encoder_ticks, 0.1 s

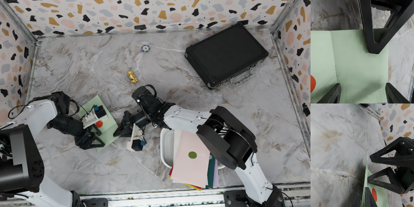R joints 46 134 83 4 -58 -104, 254 169 43, -37 85 -38, 29 49 82, 3. L joints 7 107 60 -62 37 72, 243 234 37, -22 -63 -74, -78 -34 52, 60. Camera 51 38 828, 38 -2 -93, -5 -100 0
2575,3570,2998,2097,1391,870,3,2124,3270,2725,1339,2473,2865,60

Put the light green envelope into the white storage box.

2587,3577,3008,2083,1417,881,0,2116,3311,2710,1356,2422,2863,60
